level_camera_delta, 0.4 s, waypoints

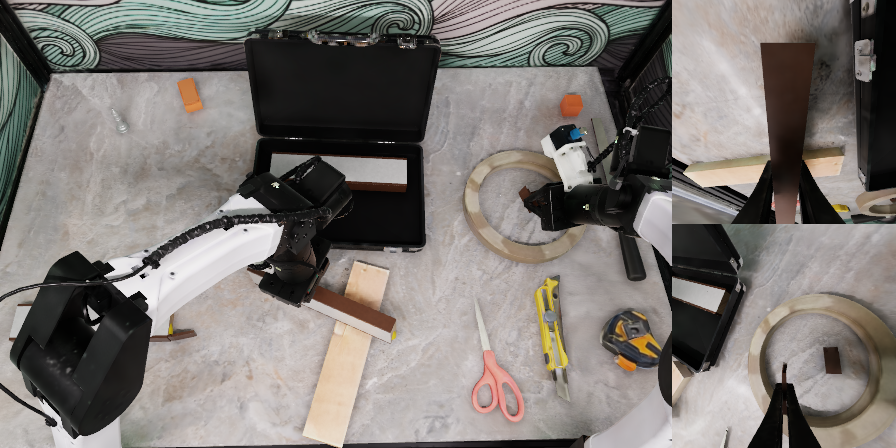R 317 761 420, -40 79 47, 91 26 33, 3. L -45 775 279, 10 99 -4, 44 -1 90, 22. Camera 840, 0 89 45, 100 0 0

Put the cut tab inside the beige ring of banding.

R515520525499497505497 L498502500501498502478
